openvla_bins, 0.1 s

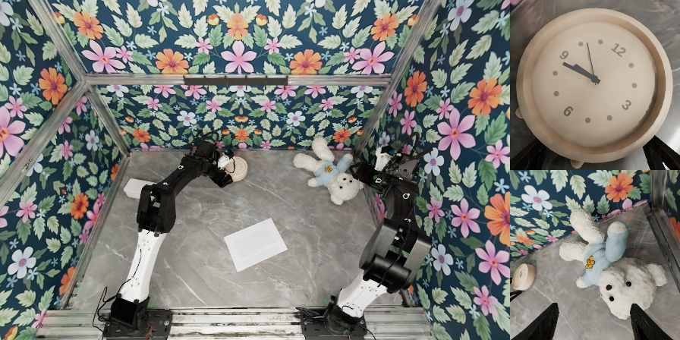R 387 7 917, -24 -25 94, 87 38 32, 71. L -140 23 1133, 42 21 88, 65 61 -45, 92. Camera 935, 1 -61 -79

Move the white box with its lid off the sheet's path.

128 128 128 128 128 128 198 126 125 121 129 128 128 255
